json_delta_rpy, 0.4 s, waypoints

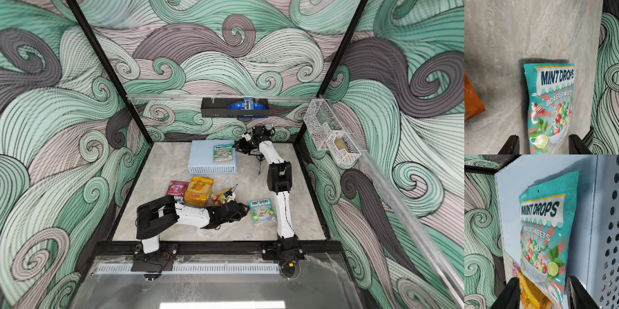R 562 -86 145, 28 79 -55, 0 -57 -82, 38. L 187 -132 63, 41 -71 -58, 10 -59 80, 38. Camera -118 -49 894, 64 -1 -77, -1 -100 1

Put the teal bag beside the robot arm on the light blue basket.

{"right": {"position": {"x": 2.5, "y": -2.3, "z": -0.7}, "rotation": {"roll": -0.8, "pitch": -0.3, "yaw": -0.5}}, "left": {"position": {"x": -16.0, "y": -21.0, "z": -1.5}, "rotation": {"roll": -0.7, "pitch": -0.1, "yaw": 0.7}}}
